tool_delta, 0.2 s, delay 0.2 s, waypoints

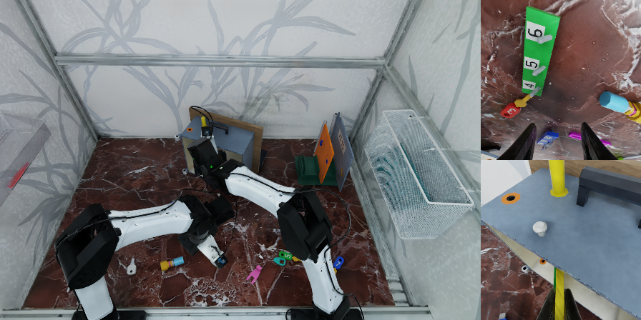R -94 702 618, -15 53 83, 98 1 18, 6. L -121 836 374, -14 97 19, -70 4 -71, 46. Camera 902, 1 76 65, 100 -2 0

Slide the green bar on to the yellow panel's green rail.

R499501502499500501494 L536488488497497520501
